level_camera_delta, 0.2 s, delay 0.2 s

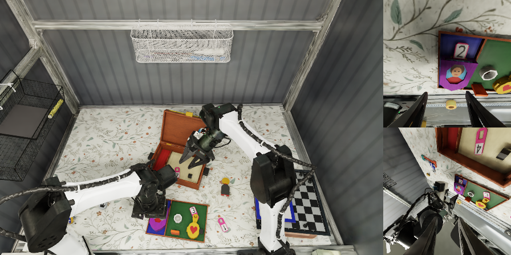R -22 687 402, -68 63 -37, 72 66 -18, 40. L -145 821 259, -2 99 -15, 100 1 -3, 70. Camera 882, 0 77 63, 100 0 0

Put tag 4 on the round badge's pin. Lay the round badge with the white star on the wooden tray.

R488544543516498470501 L462486497501467506499
